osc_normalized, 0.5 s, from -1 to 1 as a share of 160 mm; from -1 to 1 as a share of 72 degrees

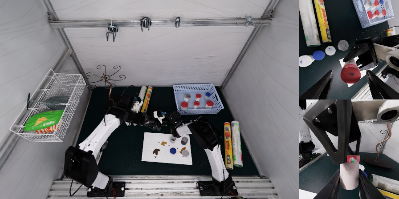R 341 89 141, -7 99 10, 100 6 6, 36. L 339 110 180, 31 -51 -80, -37 -84 39, 77. Camera -83 62 905, 62 0 -78, -1 -100 -1

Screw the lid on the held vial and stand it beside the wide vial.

[0.000, 0.000, 0.000, 0.000, 0.000, 0.000, 0.50, 0.001, -0.002, 0.003, 0.006, 0.004, 0.002, 0.27]
